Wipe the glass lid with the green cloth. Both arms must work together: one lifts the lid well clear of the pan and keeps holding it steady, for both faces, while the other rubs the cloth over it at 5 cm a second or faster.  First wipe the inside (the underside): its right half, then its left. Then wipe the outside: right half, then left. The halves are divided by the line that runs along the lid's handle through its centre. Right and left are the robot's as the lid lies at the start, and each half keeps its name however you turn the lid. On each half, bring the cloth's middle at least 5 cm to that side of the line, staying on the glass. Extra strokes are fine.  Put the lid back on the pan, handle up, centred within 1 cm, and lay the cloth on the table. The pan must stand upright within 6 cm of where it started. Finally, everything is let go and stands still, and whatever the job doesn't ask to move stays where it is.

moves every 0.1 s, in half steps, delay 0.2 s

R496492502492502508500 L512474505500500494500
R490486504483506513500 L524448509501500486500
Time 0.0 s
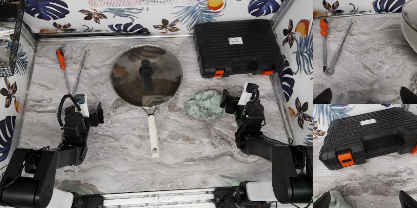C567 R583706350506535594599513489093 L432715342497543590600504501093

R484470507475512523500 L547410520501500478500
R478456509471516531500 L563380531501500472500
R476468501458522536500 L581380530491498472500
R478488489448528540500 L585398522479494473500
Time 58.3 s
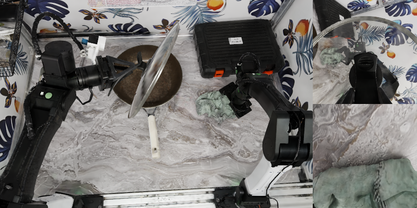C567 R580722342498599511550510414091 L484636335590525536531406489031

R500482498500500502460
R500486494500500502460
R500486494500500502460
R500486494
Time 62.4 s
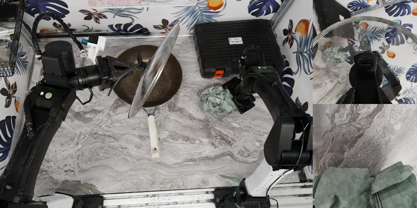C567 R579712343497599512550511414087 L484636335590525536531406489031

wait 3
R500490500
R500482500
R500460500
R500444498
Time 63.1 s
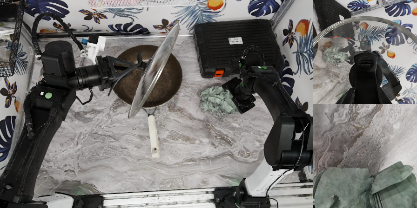C567 R579712343497599511550511414087 L484636335590525536531406489031

R486430499514496507490
R472426499525494515490
R450424500545490528490
R432428507558486537490
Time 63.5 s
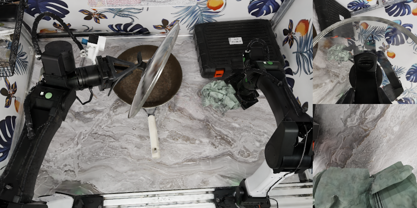C567 R579702344497598517550516415087 L484636335590525536531406489031

R417432516572482543490
R406426532582478548490
R398414539588474550490
R394400543594472552490
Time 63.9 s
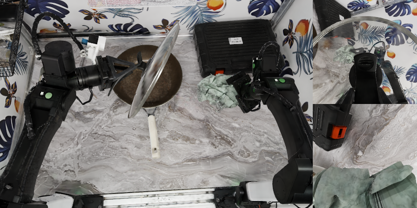C567 R572690341482588543550546426087 L484636335590525536531406489031

R394386539594468552490
R392374533594466552490
R395362525592464550490
R397356513590462550490
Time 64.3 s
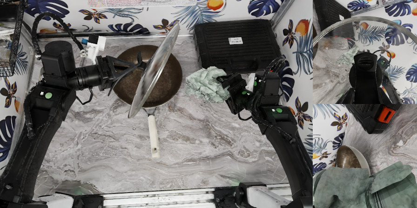C567 R559680342459559570542580457087 L484636335590525536531406489031

R402354502586462548490
R408352492584462546490
R415354482580462546490
R421364476576462544490
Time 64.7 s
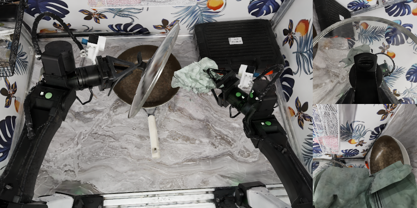C567 R544664344439519576525597496087 L484636335590525536531406489031

R431384471570464543490
R438392463568464541490
R450408458562468539490
R460418454558472535490
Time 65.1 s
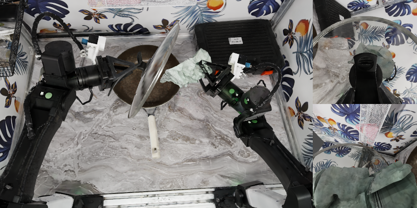C567 R532648344427482566504595530087 L484636335590525536531406489031

R478434459545480526490
R491450468533488518490
R499464474524494511490
R497480482516494505490
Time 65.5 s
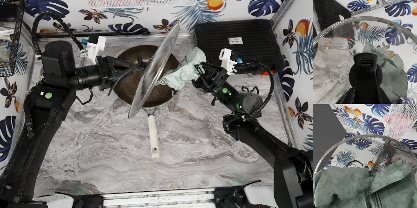C567 R526640341424460551486587548087 L484636335590525536531406489031

R494492490510496502490
R494498494508496502490
R494500496506496502490
R496504498
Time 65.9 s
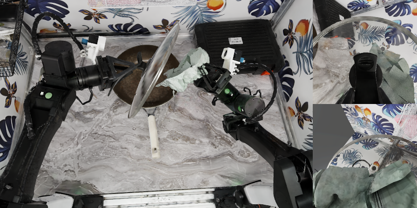C567 R526636339425454547483583553087 L484636335590525536531406489031

hold
hold
hold
R500504502
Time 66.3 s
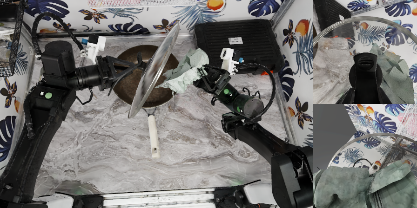C567 R526636338425452545481581555087 L484636335590525536531406489031

R500504504
R500504504
R500504502
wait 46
R482490507
R463482516
R447474524500500502490
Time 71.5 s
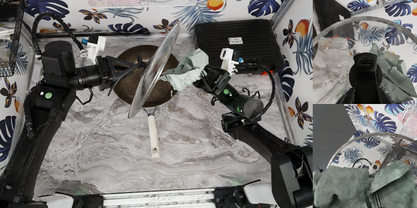C567 R526636338424453545481582554086 L484636335590525536531406489031

R444466533
R458484538
R464498532
R473506519 L504500498
